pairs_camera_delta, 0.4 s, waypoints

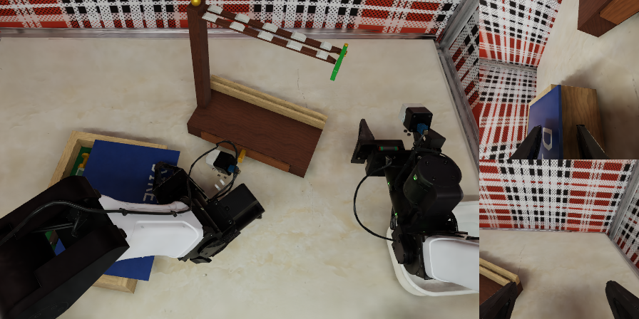R 271 -60 727, 2 -79 61, 100 0 -3, 87. L -139 26 765, -52 -58 62, 36 51 78, 33. Camera 755, 3 -47 -88

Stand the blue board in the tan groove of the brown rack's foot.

R: position x=+0 y=+0 z=+0 | L: position x=+2 y=-20 z=+9 rotation rx=+0.4 ry=+3.1 rz=+1.0 grip=+1
